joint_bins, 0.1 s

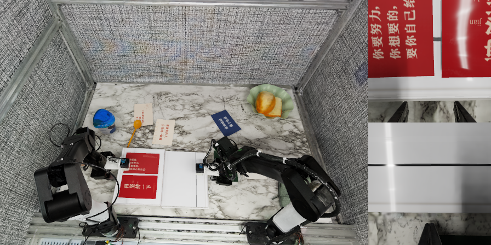R joints 38 93 45 -30 -19 -51, 201 -87 20, -2 37 -93, 100 1 -2, 0. L joints 21 85 47 -58 16 111, 202 331 51, -1 -29 -96, -100 0 1, 51. Camera -132 24 933, 56 2 -83, 4 -100 0

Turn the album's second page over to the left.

128 128 128 128 128 128 0 128 128 128 128 128 128 138
